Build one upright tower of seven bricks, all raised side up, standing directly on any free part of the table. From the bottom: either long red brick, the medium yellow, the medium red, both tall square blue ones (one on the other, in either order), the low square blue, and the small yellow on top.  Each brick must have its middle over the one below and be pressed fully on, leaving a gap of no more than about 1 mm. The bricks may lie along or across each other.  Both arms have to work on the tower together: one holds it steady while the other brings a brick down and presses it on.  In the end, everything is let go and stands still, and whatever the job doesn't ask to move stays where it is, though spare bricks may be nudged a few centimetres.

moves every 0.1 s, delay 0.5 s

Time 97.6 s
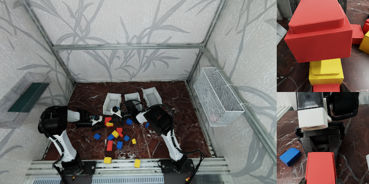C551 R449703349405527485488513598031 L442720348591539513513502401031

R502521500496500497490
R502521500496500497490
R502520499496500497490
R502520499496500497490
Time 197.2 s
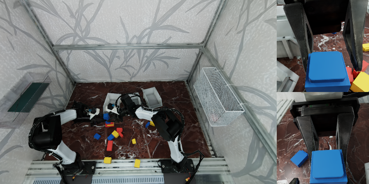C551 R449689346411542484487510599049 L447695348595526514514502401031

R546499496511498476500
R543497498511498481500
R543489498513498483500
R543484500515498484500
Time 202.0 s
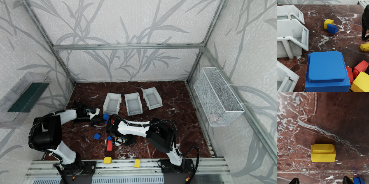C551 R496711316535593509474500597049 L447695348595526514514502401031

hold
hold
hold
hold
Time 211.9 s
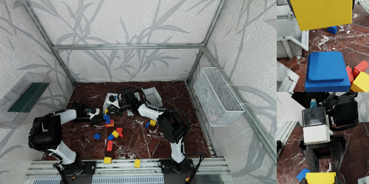C551 R450672349405529485488514598030 L447695348595526514514502401031

R498508500498499499490
R496513500
R496516501497499498490
R496517501497500497490
R497514501497500498490
R498511500
R499510501
R499510501498500498490
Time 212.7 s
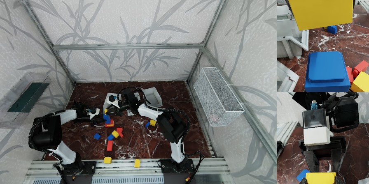C551 R449673349406528484487514598030 L447695348595526514514502401031

R500511500498500498490
R500510500498500498490
R500511500498500498490
R500511500497500498490
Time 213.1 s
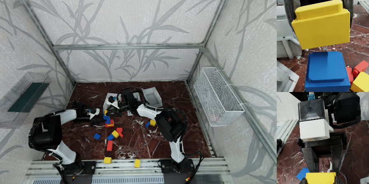C551 R449675349406529483487515598030 L447695348595526514514502401031

R500512500497500498490
R500512500497500498490
R500511500498500498490
R500511500498500498490
R500510500498500498490
R500510500498500498490
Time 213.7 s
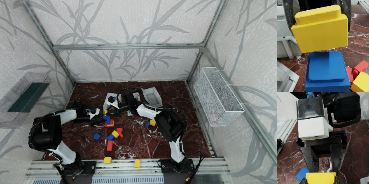C551 R449676349406530483487516598030 L447695348595526514514502401031

R500509500498500498490
R500509500498500498490
R500508500
R501505500
R501503499
hold
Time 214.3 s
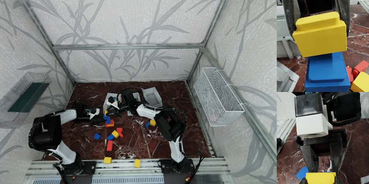C551 R448677349406530482487516598030 L447695348595526514514502401031

hold
hold
R502505499498501498490
R503510499497501497490
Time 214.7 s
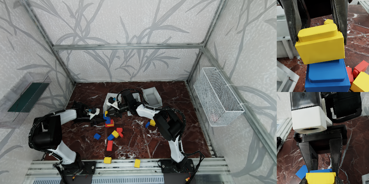C551 R448679349407531482487518598030 L447695348595526514514502401031

R503513499497502497490
R504516498496502496490
R504516494495500496490
R505517489494499496490
R505518484492497495490
R505518479491496495490
R505517480491496495490
R504515480492496496490
R503514480492496496490
R502513479492496496490
R502513479492496496490
R502513479492496496490
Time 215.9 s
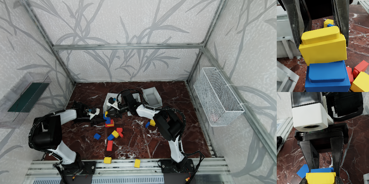C551 R449680348407531481487518597030 L447695348595526514514502401031

R502513479492496496490
R503513480492496496490
R503515484495497493490
R503517489499499490490
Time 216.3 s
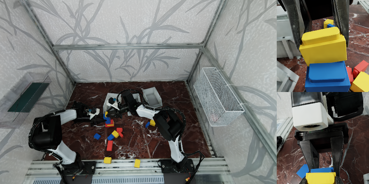C551 R449680348407531482487518597030 L447695348595526514514502401031

R504521490501499487490
R504523491503500486490
R506528492505501487490
R508532494506502488490
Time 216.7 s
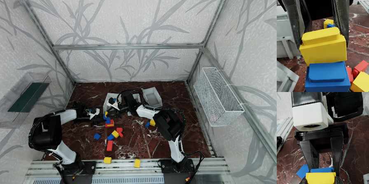C551 R449680348406530482487518597030 L447695348595526514514502401031

R509535496506503489490
R510538497505504489490
R511541497500505485490
R512544497496506482490
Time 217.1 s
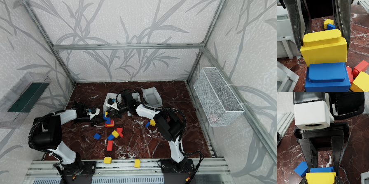C551 R449680348408535483487512598030 L447695348595526514514502401031

R512543497494506482490
R512542497494505483490
R512542496493505484490
R512542496493505485490
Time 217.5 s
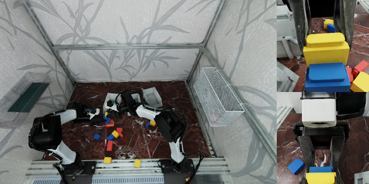C551 R448681348408537487486501599030 L447695348595526514514502401031

R509532497495504489490
R507523498497502494490
R503511500498501497490
R501501501499501499490
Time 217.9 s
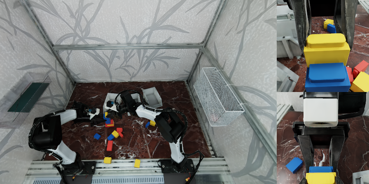C551 R448681348409539488487500599030 L447695348595526514514502401031

hold
hold
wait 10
R500501501500501499520
R500501501500500499520
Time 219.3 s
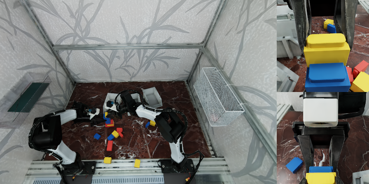C551 R448681348409539488487500599030 L447695348595526514514502401031

R501500501500500499518
R499493504503500503500
R502489506505500504500 L500500500500500500520
R506486507505500505500 L500500500500500500520
R512485508505500505500 L499500500500500500519
R516483507506499505500 L499499500
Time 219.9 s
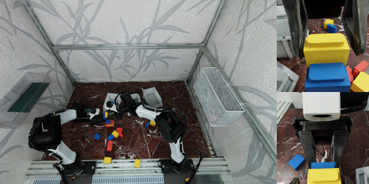C551 R449683347410542487487504599049 L447695348595526514514502401031

R519479507506499506500 L494498499
R517474505507498507500 L491497498
R514472502507497508507 L485496498500500501500
R512473501507496508507 L483496497
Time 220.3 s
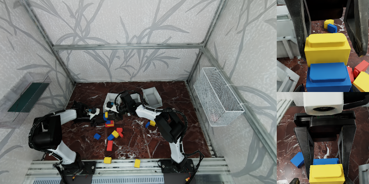C551 R450684347411544486488506599049 L447695348595526514514502401049

R512474501506497507507 L485496495499501502500
R513475502506497507500 L487495493499502503500
R513475501506497507505 L490495492498503504506
R513475501506497507500 L490494493498502504506
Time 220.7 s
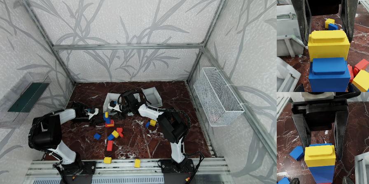C551 R455684349411545488490506599050 L445694349595527515515502401050

R513476501506497506505 L491495493497502504507
R513476501506497506500 L491495492497502505500
R512476501506497506505 L491494493497502505506
R512475501506497507500 L490493494497501505500
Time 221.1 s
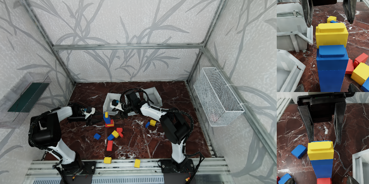C551 R458682349411544488489506599059 L439693349594529516516504401051

R510476501506497507500 L490492494497501505506
R508478500506497507500 L491492493497501505500
R506480500506497506500 L494492494498502504500
R504482499506497506500 L495491494499502503500
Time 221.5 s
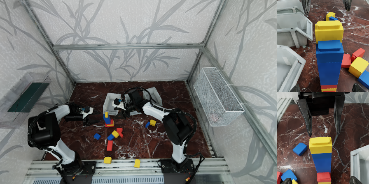C551 R462680350411544488490506599065 L436692348593534516515504401059

R503482500506497506500 L495490494499502503500
R502481501506497507500 L495491494499501503500
R502481501506497507500 L495491494499501503505
R502481502507497507500 L496491494499501503505
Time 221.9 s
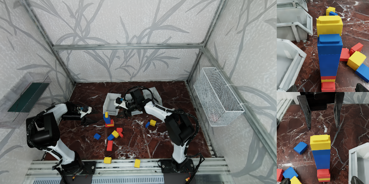C551 R464678350411544488490506599067 L432691348591538515515503401065

R501482502506498506500 L498491495
R499487501505498505500 L500491496
R498493501503499503500 L501492496
R499498501 L501492496
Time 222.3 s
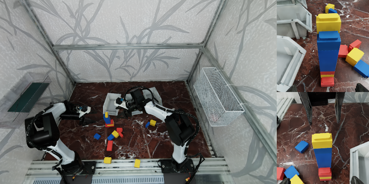C551 R465678349411544487489506599067 L430690347590541514515502401066

L501492496
R500502501 L501493497
R500502500 L501496498
R500503500
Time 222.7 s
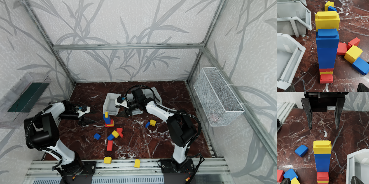C551 R465673350409540487487501599067 L429690347589543514515502401070

R500503500
R500502500
hold
hold
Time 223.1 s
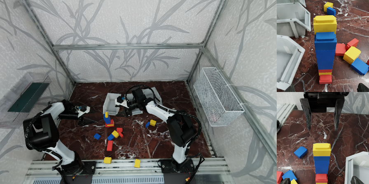C551 R465673350409539487486500599067 L429688346589544514514502401070

hold
hold
hold
hold
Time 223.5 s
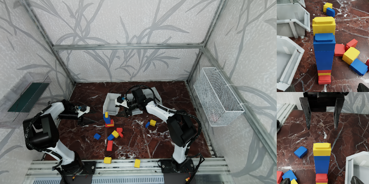C551 R465673350409539487486500599067 L430688346589543513514502401070

hold
hold
hold
hold
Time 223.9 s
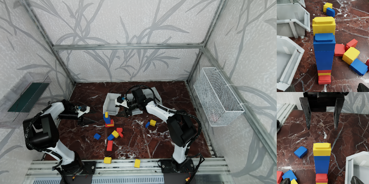C551 R465673350409539487486500599067 L430688346589543513514502401070

hold
hold
hold
hold
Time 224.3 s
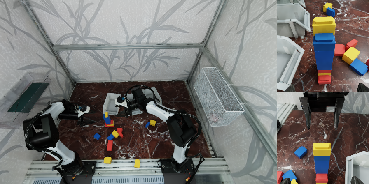C551 R465673350409539487486500599067 L430688346589543513514502401070

hold
hold
hold
hold
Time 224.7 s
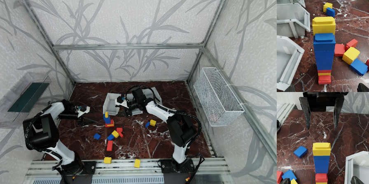C551 R465673350409539488486500599067 L430688346589543513514502401070

done
